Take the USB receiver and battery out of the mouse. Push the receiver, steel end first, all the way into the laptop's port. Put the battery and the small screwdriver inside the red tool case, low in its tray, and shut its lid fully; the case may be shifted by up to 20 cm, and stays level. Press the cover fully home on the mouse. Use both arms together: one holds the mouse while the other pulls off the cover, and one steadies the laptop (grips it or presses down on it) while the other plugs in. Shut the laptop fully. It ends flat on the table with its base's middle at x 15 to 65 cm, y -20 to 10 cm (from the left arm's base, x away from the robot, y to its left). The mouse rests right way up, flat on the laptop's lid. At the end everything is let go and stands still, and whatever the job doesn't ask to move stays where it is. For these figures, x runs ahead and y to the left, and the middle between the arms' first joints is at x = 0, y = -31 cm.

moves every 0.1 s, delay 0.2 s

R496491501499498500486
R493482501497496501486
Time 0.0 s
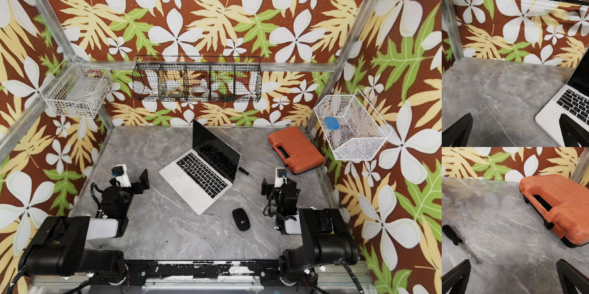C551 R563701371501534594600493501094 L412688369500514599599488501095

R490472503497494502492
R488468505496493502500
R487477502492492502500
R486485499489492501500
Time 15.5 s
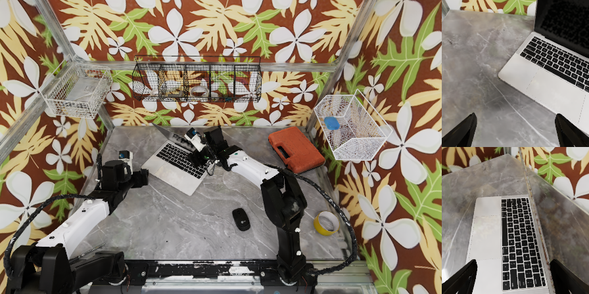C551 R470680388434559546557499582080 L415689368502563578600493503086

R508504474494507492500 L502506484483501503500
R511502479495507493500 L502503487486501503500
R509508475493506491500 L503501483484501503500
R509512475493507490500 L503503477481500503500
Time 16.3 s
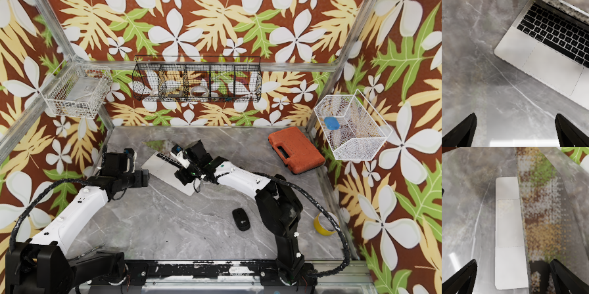C551 R461688371441569541556499583080 L417688361502581559600496502086

R515533488491507487500 L503501475482500502500
R515541488490507485500 L504502471479500502500
R516545489490508484500 L505501467476500502500
R517544491491508484500 L505501466476500502500
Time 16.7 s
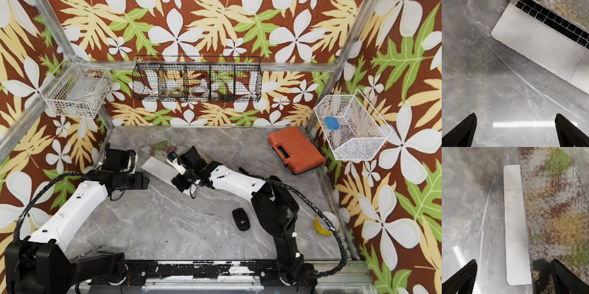C551 R458693365444574537555500583080 L418688356502589546600497501086

R519529498494508487500 L502502470480500502500
R520521504496508489500 L503502469480500501500
R519515507497508491500 L503501470480500501500
R519514508497508491500 L504500473482500501500
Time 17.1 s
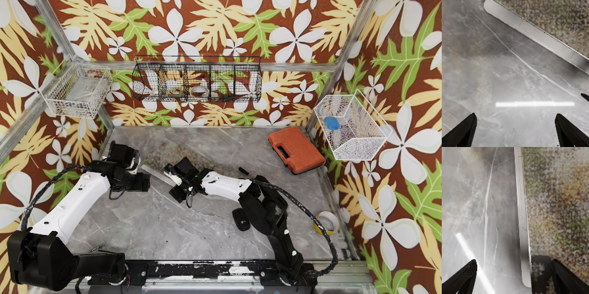C551 R457707359453583530555501584080 L420688349501596529600499501086

R519514508498508491500 L503500479486500501500
R519513508498507491500 L502500484490500500500
R519510508498507492500 L501499489493499500500
R519509509498507492500 L501499492495499500500
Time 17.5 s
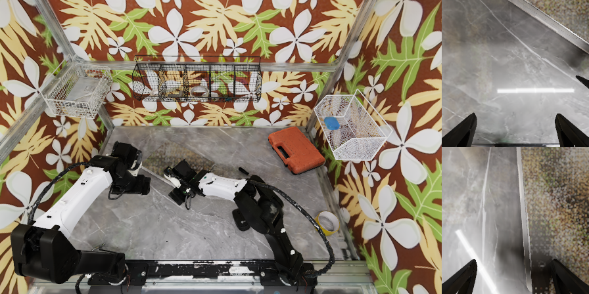C551 R456712358456585528556502583080 L421688344500599517600500500086

R520508510499507492500 L501499494496499500500
R520508509499507492500 L501499495497500500500
R520508509499507492500 L501499495
R520507510499506493500 L501499496
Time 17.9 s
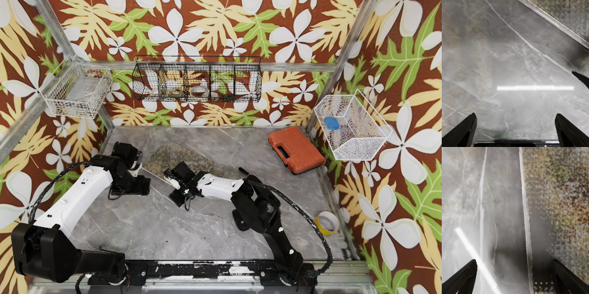C551 R456715358457586527556502583080 L421688343500599514600500501086

R520506510499506493500 L500499498
R521507509498506493500
R521507509498506493500
R521507509498506493500
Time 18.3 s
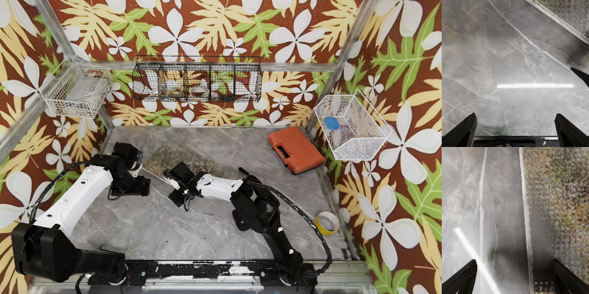C551 R456715358458586527556501583080 L421687342500599513600500500086

R522506509498506493500
R520506507499506493500
R519506506498505493500
R517506505498504494500
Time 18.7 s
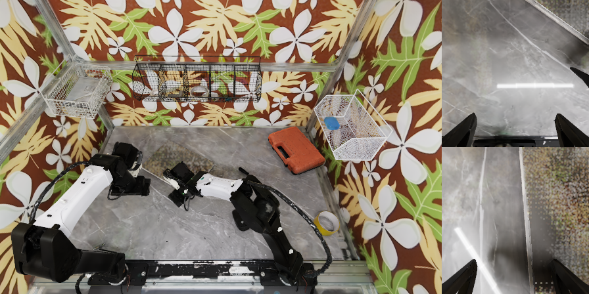C551 R456715358458587527556501583080 L421687342500599512600500500086

R513506503499503496500
R508505500499502497500
R505505497
R504505497
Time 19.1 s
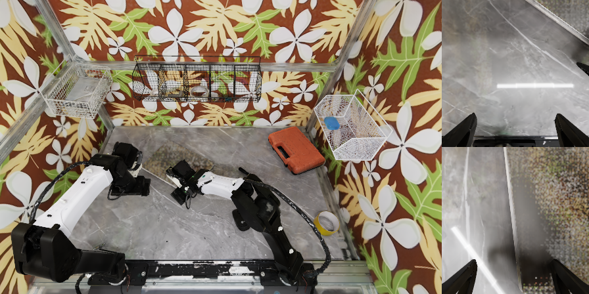C551 R459715360462588529560499580080 L421687342500599512600500500086

R503505496
R508492502500500500460
R513480508501500502460
R522476513502499505473
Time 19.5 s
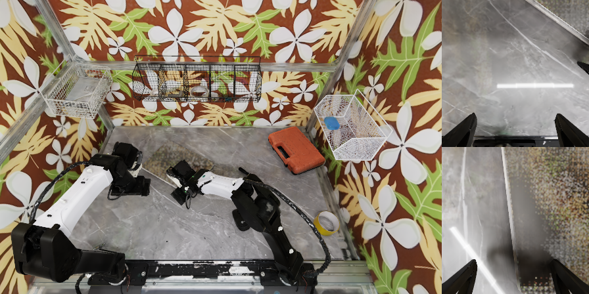C551 R460715361464588530560498580071 L421687342500599512600500500086

R527473514503497507494
R528470518506496509500
R526468524509496511500
R522464527512495513500
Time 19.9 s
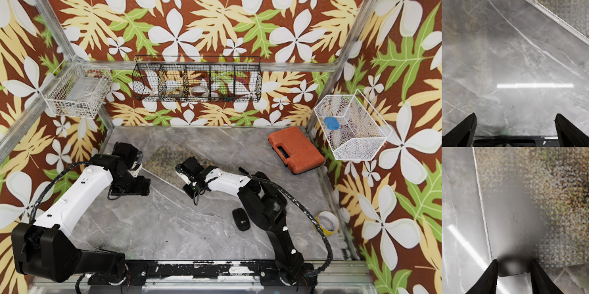C551 R471715364466590528564500577036 L421687342500599512600500500086

R514458530514494515500
R500451529516493516500
R494448529517493517500
R492451525517492516500
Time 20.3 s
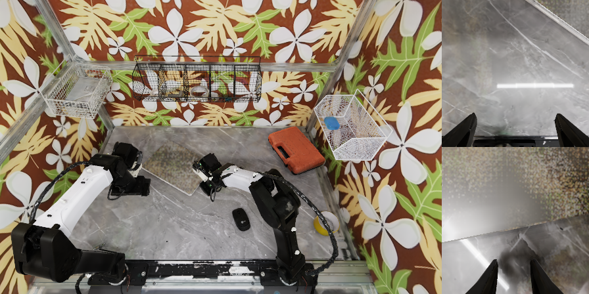C551 R487718368468591527567501575036 L421687342500599512600500500086

R493455523516493515500
R493456524516493514500
R490456523516494513500
R487455521516493513500
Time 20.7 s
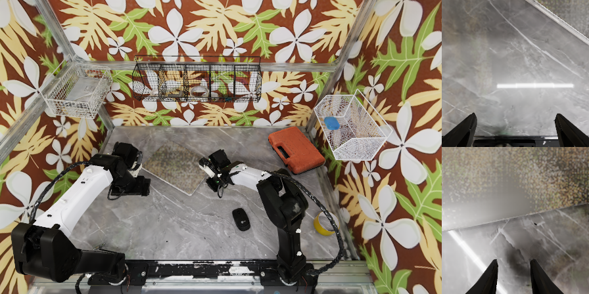C551 R492715372464588529566502575036 L421687342500599512600500500086

R486455520515494512500
R487455520515494512500
R488456520515494512500
R488456520516494512500
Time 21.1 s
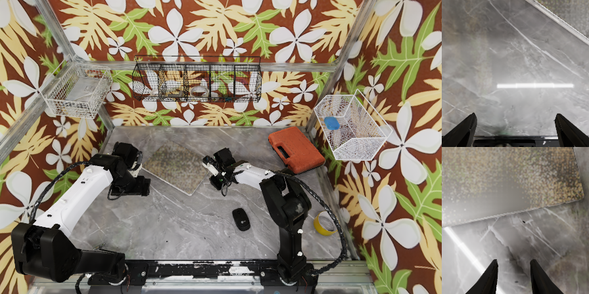C551 R495715374462587530566503575036 L421687342500599512600500500086

R486457518515494511500
R483458517515494511500
R481458516515494510500
R481458516515494510500
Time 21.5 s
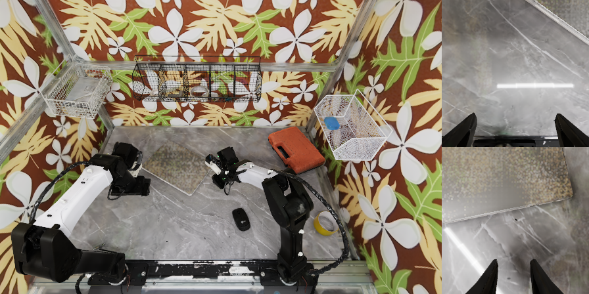C551 R497714375460587531566503575036 L421687342500599512600500500086

R481458516515495510500
R481458516515495510500
R483462515514496509500
R486472512510497507500
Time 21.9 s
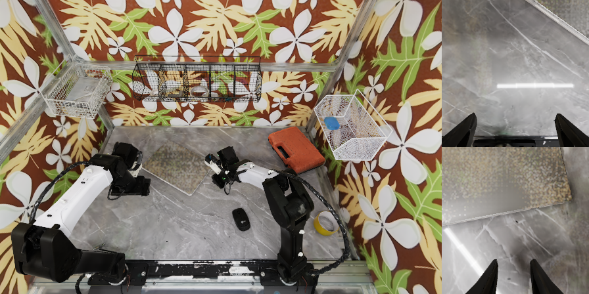C551 R496712376458585532565503576036 L421687342500599512600500500086

R491485509506498504500
R495495506503499502500
R497498504
R498499503
